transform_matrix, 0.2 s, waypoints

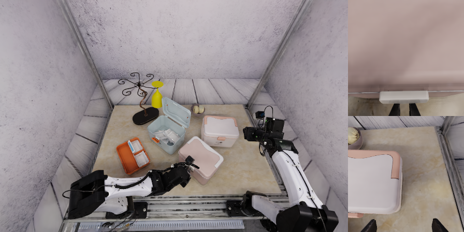R 329 -352 245, 76 -5 -65, -7 -100 0, 61. L 168 -10 124, 56 -59 -58, -73 -69 0, 9. Camera -121 75 900, 65 -2 -76, -2 -100 1
right matrix: 0.651 -0.066 0.756 0.329 -0.044 -0.998 -0.049 -0.352 0.757 -0.002 -0.653 0.245; gripper: 0.061
left matrix: 0.397 -0.727 0.560 0.168 -0.426 -0.687 -0.589 -0.010 0.813 -0.005 -0.583 0.124; gripper: 0.009

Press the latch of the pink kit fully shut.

right matrix: 0.651 -0.065 0.757 0.329 -0.044 -0.998 -0.047 -0.351 0.758 -0.003 -0.652 0.245; gripper: 0.062
left matrix: 0.398 -0.723 0.564 0.169 -0.427 -0.690 -0.584 -0.008 0.812 -0.008 -0.584 0.122; gripper: 0.008
